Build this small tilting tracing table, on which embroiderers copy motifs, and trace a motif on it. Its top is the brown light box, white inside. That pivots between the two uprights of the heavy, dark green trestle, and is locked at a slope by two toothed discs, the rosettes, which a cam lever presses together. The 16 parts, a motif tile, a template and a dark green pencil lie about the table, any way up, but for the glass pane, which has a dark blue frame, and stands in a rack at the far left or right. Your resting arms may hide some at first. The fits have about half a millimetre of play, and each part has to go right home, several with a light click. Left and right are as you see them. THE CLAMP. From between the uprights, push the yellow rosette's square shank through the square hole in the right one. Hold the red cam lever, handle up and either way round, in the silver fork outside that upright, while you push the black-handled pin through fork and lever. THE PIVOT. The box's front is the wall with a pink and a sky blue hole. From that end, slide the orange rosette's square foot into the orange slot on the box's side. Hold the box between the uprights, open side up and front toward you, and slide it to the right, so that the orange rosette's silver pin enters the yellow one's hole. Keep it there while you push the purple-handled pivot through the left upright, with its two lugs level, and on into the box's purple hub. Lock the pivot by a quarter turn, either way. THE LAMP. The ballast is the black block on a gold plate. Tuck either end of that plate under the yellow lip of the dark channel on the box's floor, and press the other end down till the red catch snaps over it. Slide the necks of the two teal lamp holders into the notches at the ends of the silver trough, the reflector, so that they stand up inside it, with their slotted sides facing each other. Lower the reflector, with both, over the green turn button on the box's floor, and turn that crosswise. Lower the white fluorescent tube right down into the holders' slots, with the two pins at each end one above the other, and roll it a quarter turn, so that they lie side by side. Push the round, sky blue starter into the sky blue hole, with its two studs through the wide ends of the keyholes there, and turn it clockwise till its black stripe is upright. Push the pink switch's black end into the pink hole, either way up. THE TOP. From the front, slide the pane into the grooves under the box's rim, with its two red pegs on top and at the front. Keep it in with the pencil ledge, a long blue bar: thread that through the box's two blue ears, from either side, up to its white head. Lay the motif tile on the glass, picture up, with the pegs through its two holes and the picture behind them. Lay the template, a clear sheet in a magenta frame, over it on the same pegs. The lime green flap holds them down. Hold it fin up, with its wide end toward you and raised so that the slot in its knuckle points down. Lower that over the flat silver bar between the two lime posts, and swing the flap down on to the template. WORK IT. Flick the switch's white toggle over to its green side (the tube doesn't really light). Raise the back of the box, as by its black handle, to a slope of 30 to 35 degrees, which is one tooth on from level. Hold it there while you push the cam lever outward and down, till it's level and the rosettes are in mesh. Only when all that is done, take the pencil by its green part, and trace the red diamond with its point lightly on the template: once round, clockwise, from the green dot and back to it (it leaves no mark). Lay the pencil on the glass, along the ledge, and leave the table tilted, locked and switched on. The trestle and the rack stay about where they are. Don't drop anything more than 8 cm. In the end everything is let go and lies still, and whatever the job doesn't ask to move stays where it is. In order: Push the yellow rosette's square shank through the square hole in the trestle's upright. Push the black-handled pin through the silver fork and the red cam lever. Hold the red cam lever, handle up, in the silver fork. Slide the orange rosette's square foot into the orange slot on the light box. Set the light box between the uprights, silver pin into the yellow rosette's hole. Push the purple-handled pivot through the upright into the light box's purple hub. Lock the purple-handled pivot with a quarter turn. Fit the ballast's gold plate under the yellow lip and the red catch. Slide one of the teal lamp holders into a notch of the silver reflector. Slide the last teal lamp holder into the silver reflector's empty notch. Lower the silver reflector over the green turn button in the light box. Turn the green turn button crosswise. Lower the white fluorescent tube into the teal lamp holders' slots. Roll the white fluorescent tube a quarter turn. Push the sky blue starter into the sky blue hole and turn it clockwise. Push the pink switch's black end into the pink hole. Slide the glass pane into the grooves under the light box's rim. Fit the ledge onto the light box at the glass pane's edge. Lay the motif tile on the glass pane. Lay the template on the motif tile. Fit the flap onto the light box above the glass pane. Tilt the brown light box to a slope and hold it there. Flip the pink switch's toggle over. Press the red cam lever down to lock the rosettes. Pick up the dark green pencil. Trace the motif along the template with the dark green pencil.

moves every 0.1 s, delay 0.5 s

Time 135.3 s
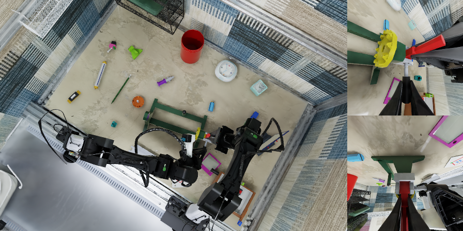C580 R535768275440577521466498406013 L532772261572552546566429477014

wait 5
R500500500501500500514
R500500500501500500505
hold
L499501498
R501501498 L498501496
L498501496
L498501496
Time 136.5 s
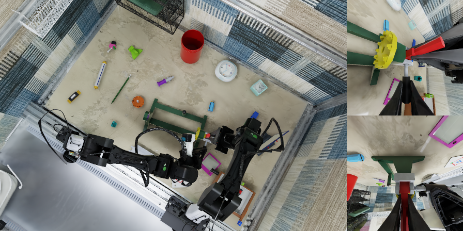C580 R535768275440577521466498406018 L532772262572552546566429477014

L498501496
L498501497
L498501498
L499501500
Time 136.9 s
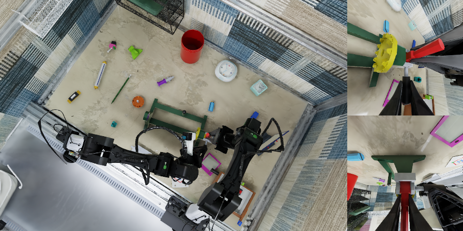C580 R534768275439576521465499406018 L532772262572552546566428478014

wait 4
L500501503
L501501507500500500490
L503500510
L503501511
L503501509
L504500512
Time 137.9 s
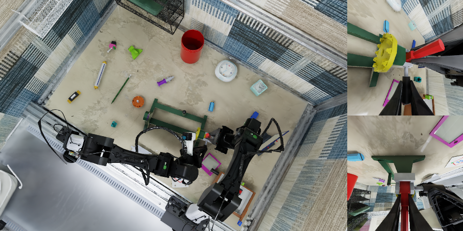C580 R534768275440577521465499406018 L532772262572552546566428478014

L505500515
L505500514
L505500516
L506500517
L506500517
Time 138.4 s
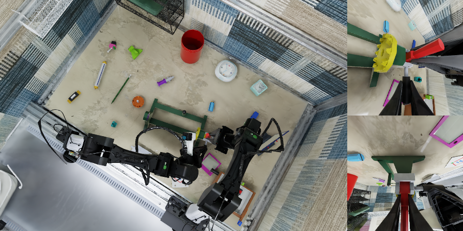C580 R534768275440577521466499406018 L532772262572552546566429477014

L505500516
L505500515
L504500514
L504500513
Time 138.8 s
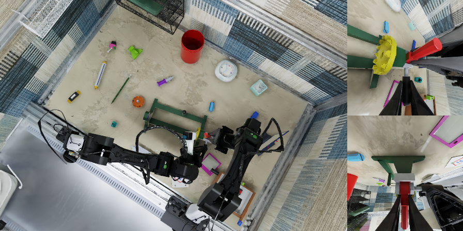C580 R534768275440577521466499406018 L532772263572552546567429476014

L504500513
L504501511
L502501507
L501501505
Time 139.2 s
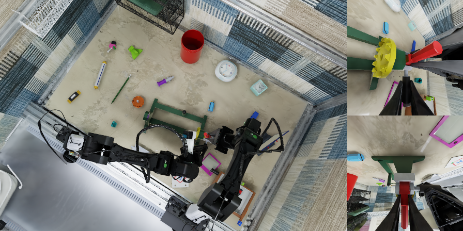C580 R534768275440577521466499406018 L533772264572552546567429476014

L501500504
L501501504
L501501504
L501501503
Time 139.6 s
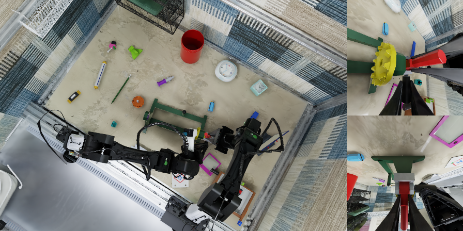C580 R534768275440577521466499406018 L533772266572552545566428477014

L501501503
L500500503
L500501503
L500501503
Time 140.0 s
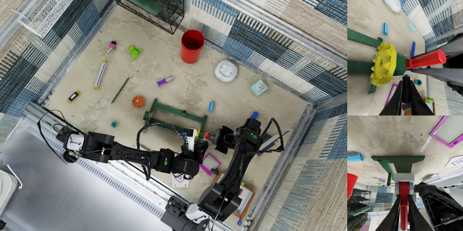C580 R534768275440577521466499406018 L533772266572552545566428477014

L500501502
L500500502
L500501502
hold
L500501502
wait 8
L499501501
L499501500
hold
hold
hold
hold
hold
L499501502
L499501503
L498500505
L498500506501499501490
L499499507
L499499508
L499499509501498501490
L499499511
L500499512501497501490
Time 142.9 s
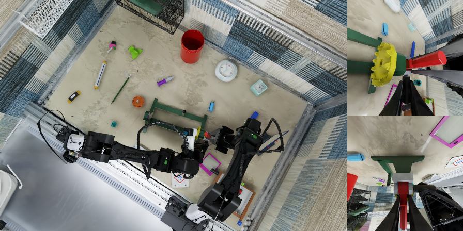C580 R534768275440577521466499406018 L534772267573552545565428477014

L500499513502497501490
L499498514502497501490
L499499514502497501490
L499499514502497501490
L499499510501498501490
L500500507
L500500505501500501490
L500501503
L500501503
L500501503
L500501503
L500501503
L500501503
L500501503
L500501503
L500501503
L500501503
L500501503
L500501503
L500501503
L500501503
L500501503
L500501503
L500501503
L500500503
L500501503
L500500506501499504490
L500500509503498507490
L500499511504498508490
L500499514504497508490
L500498515503496503490
L500498516502496498490
L500498516500496493490
L500498515499496489490
L500498515498496489490
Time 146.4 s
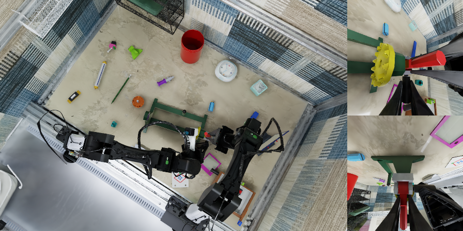C580 R535768275440577521466499406018 L534772267571555545568431476014

L500498515498496490490
L500498515500496496490
L500498515502496501490
L500498513503497505490
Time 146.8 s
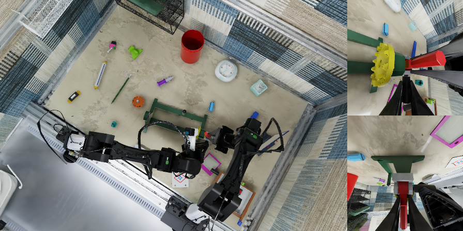C580 R535768275440577522466499406018 L534772267573552544566428477014

L500499511503497507490
L500500508503498506490
L500500505502499505490
L500501504501499503490
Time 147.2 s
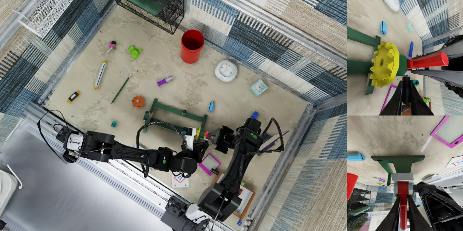C580 R535768275440577522466499406018 L534772267576548544561424478014

L500501504501499503490
L500501504502499502490
L500501504
L500501504
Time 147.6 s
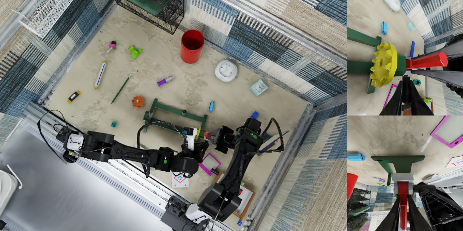C580 R535768275440577522466499406018 L534772267574551544564427478014

L500501504
L500500504
L500500504
L500501504
L500500504
L500500504
L500500504
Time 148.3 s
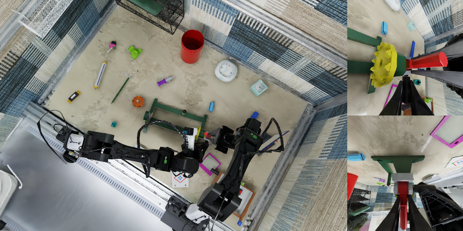C580 R535768275440577522466499406018 L534772267574552543565427478014

L500500504
L500500504
L500500504
L500500504
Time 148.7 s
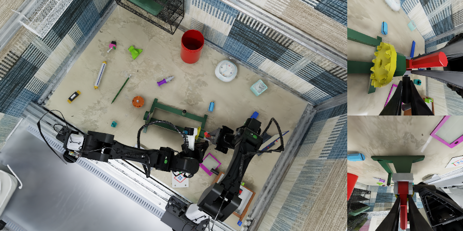C580 R535768275440577522466499406018 L534772267573552543565428477014

L500500504
L500500503
L500500503
R499500500499500500507 L500500504
R499500500499500500507 L500500504
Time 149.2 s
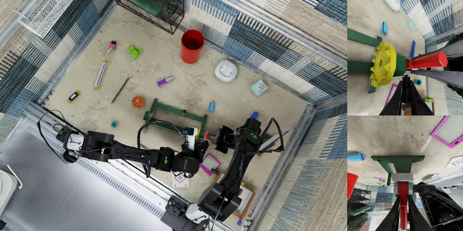C580 R535768275440577522466499406018 L534772267573553543565428477014

L500500504
R501500502 L500500504
R501500502 L500500504
R501500502 L500500504
R501500502 L500500504
R501500502 L500500504
R501500502 L500500504
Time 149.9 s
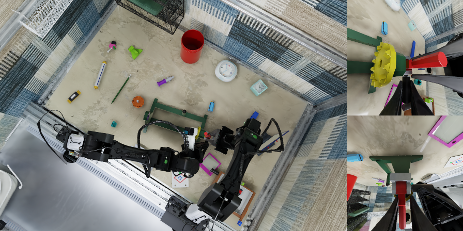C580 R534768275440577520466498406024 L534772267573553543566428477014

R501500502 L500500504
R501500502 L500500504
R501500502 L500500504
R501500502 L500500504
R501500502 L500500504
R501500502 L500500503
R501500502 L500500504
R501500502 L500500504
R500500502 L500500504
R500500502 L500500503
R500500502 L500500506
R500501502 L500500507
R500500502 L500499509
L499499512501497500490
L499498513501497500490
L499498514502496499490
L499498514502496499490
L499498515502496499490
L498498514502496499490
L498498514502496500490
L498498514502496500490
L498498513502496500490
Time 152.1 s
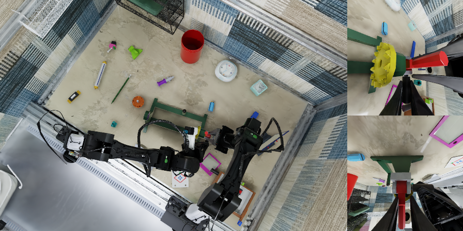C580 R535768275440577521466499406024 L534772267573553543566428477014

L498499510502497500490
L499499507
L499499506501498500490
L499500503
L499500501501500500490
L499501498
L499501498
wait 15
L499501500500500501514
L499501500500500501509
L499500500499500501507
L501500490496503499500
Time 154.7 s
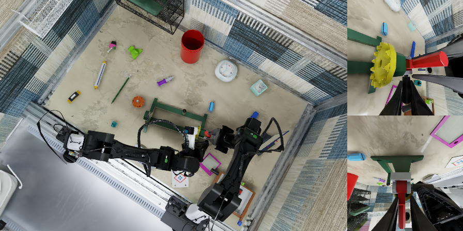C580 R535767275440577521466499406024 L534772268573552544565428477014

L501500490495503499500
L501500490495503499500
L501500491495503499500
L501500491496503500500
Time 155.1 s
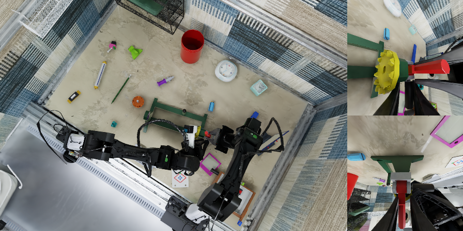C580 R535767275440577521466499406024 L534773270571551547567429476024

L501500491496503500500
L501500492497503500500
L501500492498503500500
L501500493498503501500
L500499495
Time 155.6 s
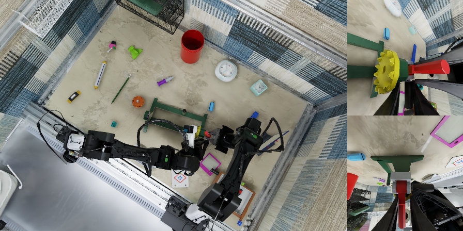C580 R535767275440577521466499406024 L534773270572552547566429477023

L500498497
L500498498
L500498498
L500498499
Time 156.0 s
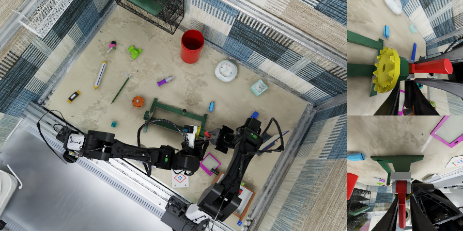C580 R534767275440577521466499406024 L534773269572552545566428478023

L500497500
L500497500
L500496500
L500496500
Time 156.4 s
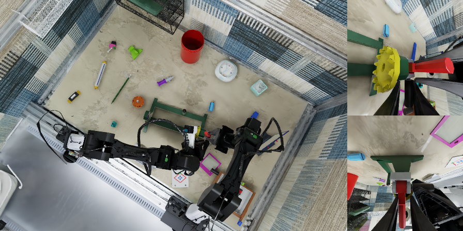C580 R534767275440577521466499406024 L534773269572553545566428478023

L500497501
L501497501
L501498501
L500498501
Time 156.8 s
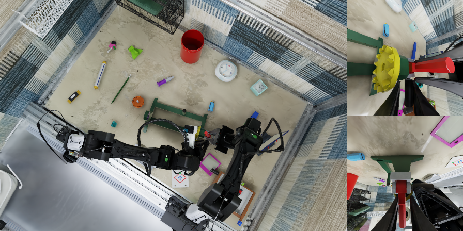C580 R534767275440577521466499406024 L534773269572553544566428478023

hold
hold
L500498501
hold
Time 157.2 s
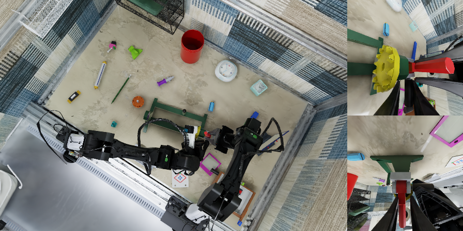C580 R534767275440577521466499406024 L534773269572554544567429478023

L500498501
hold
L493493499
L486487498
L480482497
L477479497
L485484498
L494488500501498497500
L499492501501497496500
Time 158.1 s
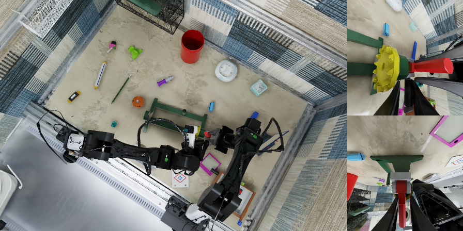C580 R534767275440577521466499406024 L533772269572554543567429478023

L500495502501497496500
L501494502501497496500
L502493501500498496500
L503492501500498496500
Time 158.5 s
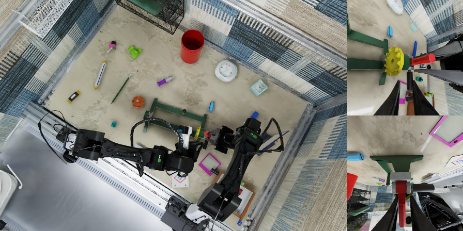C580 R534767275440577521466499406024 L527768267571556542568430477023

L503493500500499496500
L503494500500499497500
L502495500
L501497500
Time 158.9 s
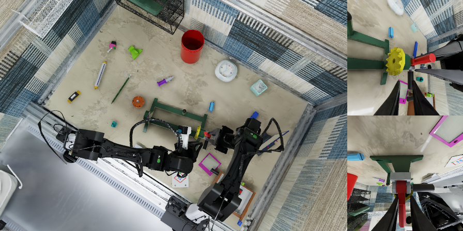C580 R534767275440577521466499406024 L526769267571556543569431477023

L501498500
hold
L501498500
hold
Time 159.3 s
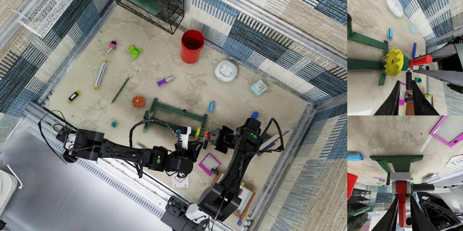C580 R534767275440577521466499406024 L527768268572554545567429478023

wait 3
L494492503500501501540
L488486506501502502540
L482481515503504506535
L478484521505506511514
L477492531506507516508
